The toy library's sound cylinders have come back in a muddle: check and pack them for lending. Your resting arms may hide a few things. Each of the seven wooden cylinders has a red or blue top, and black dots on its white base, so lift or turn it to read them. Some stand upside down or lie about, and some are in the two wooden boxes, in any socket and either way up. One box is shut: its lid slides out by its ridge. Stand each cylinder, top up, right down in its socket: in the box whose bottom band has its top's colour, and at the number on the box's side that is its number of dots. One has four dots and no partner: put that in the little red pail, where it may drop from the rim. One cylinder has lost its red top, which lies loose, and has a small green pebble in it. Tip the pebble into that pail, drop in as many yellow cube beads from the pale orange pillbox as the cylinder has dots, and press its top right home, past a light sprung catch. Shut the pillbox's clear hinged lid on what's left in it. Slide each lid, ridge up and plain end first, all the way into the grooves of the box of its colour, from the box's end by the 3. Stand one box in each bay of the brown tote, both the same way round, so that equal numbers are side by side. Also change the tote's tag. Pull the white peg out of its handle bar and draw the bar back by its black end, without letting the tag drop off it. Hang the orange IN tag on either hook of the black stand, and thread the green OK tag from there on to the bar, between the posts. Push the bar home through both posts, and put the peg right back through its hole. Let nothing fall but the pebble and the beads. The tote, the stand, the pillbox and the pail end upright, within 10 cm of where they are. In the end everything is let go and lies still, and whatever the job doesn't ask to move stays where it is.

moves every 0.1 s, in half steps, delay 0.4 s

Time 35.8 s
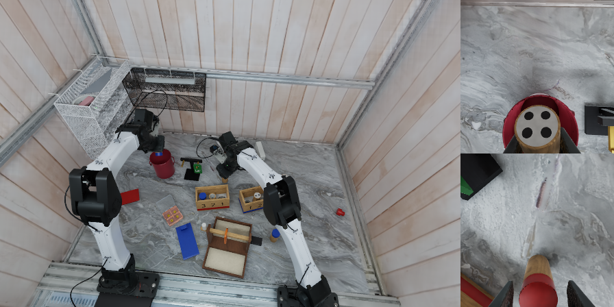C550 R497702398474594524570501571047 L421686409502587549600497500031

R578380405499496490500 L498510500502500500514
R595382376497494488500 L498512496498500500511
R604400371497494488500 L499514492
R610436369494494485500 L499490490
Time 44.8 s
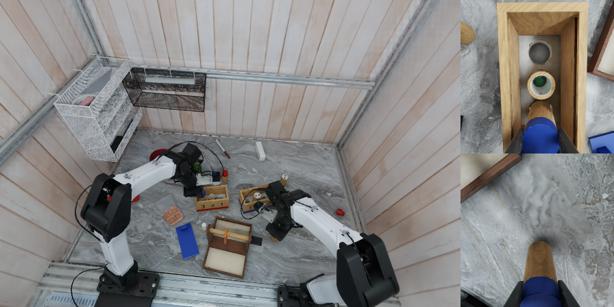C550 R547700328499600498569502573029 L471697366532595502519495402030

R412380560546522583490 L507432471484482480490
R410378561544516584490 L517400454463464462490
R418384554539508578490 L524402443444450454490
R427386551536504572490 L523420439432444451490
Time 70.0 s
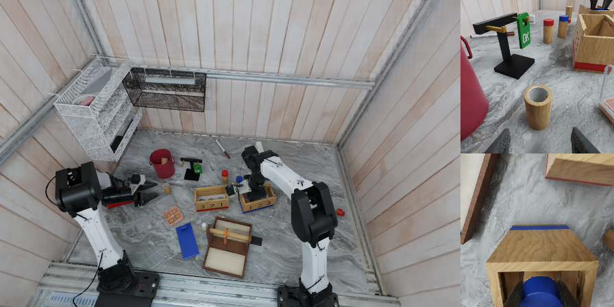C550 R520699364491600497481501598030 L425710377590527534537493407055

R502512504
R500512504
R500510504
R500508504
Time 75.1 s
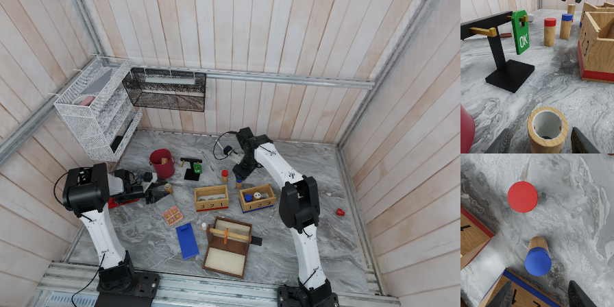C550 R515692388480597515563501578049 L435713381590527533536494407055

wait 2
R498512500 L500500500500500500466
R494526503502500502500 L500500500500500500466
R494542501 L500500500500500500482
R494548497498500500500 L500500500500500500492
R490544503 L500478500500500500492
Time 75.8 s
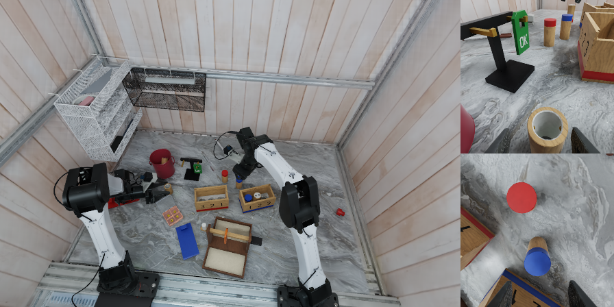C550 R515692389479597515563501578049 L435713381590527533536494407039

R487544510 L500456500500500500492
R491540505 L500458500
R494538501 L500472502
R496534496 L483490474465482530490
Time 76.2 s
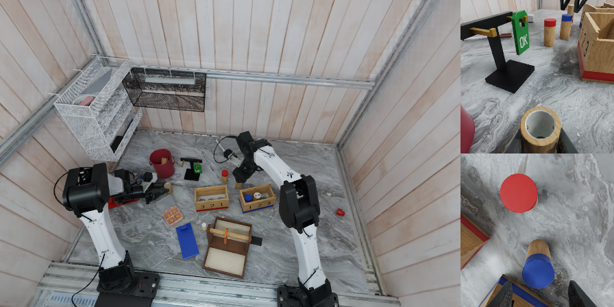C550 R514698389479597515563501577049 L435713381590527533536493407029

R497534494494500497500 L466494448428464559490
R497534490494500497500 L454478449421454581490
R497534490494500497500 L445476462424452591490
R497530490494498497500 L441490481430448595490
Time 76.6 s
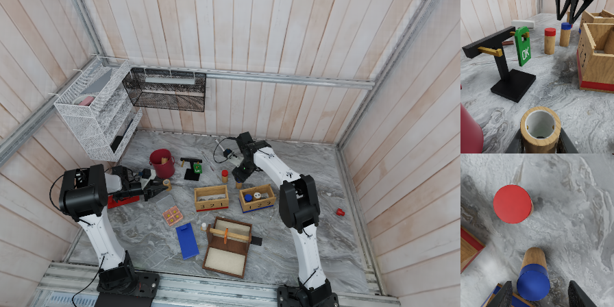C550 R514698390478596518563500577049 L434707381590529534537493407029

R497518494 L431492494437444600490
R498506498 L424482509455436604490
L420468521472434606490
R500494500 L419458535494428605490
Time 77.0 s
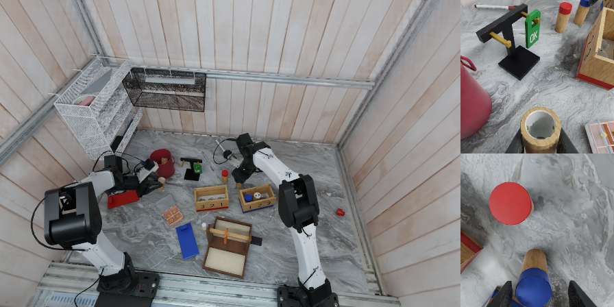C550 R514702390479597516564501577049 L428697376564569535558487420029

R500494500 L419448549510426604490
R500494500 L420450561527422600490
R500494500 L424450571541420594490
R500496500 L426456579552420589490
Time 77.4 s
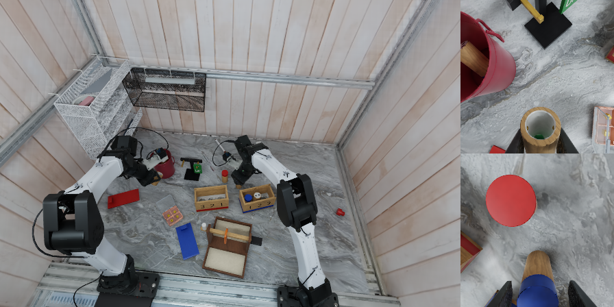C550 R513703389479597515563502577049 L422689379518593533576508436029

R502494500 L429452587564420583490
R502496500 L443462603567430573490
R500496500 L459472613566438565490
R500496500 L465474584550454547490
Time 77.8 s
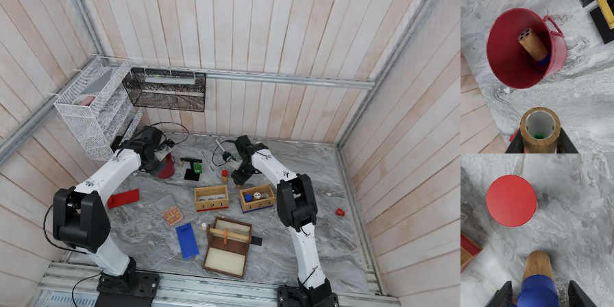C550 R513703389479597515563502577049 L417681387469585542580547462029

R500496500 L471472550538468534490
R500496500 L472464517527478523490
R500496500 L477464513522484518490
R500496500 L483470512518488516490
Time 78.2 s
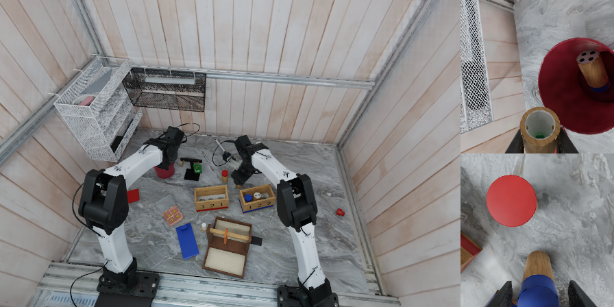C550 R513703389479597515563502577049 L414681401437562546568573495029

R500496502 L485474512516490514490
R500496502 L487480510512492513490
R500496502 L489488505507494511490
R500496502 L492496503503496510490
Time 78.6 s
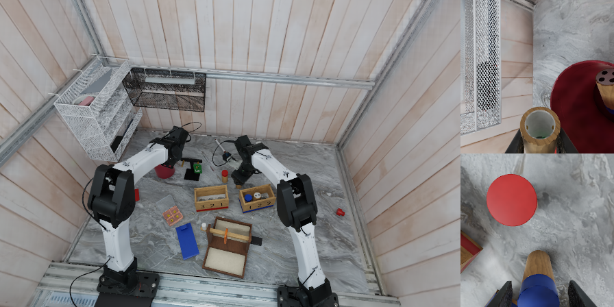C550 R513703389479597514563502577049 L412679402432556547565576503029

R500496502 L494502501501498506490
R500496502 L498504498
R500496502
R500496502 L500504498
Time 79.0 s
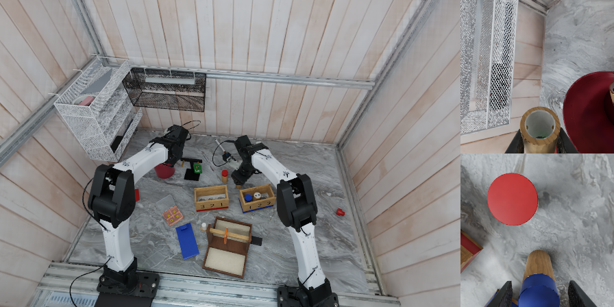C550 R513703389480597514563502578049 L410676403428551548561578510029

R500496502 L500504496
R500496502 L500504496
R500496502 L500504496
R500496502 L500504496
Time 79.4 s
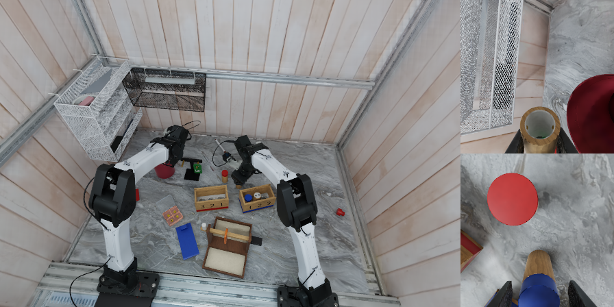C550 R513703389480597514563502578049 L410676403427549547560579511029

R500496502 L500504496
R500496502 L500504496
L500504498
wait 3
R500498500500502500471 L500498500476516515490
R500498500500502500471 L500498502453532531490
R500498500500502500484 L500498502435544544490
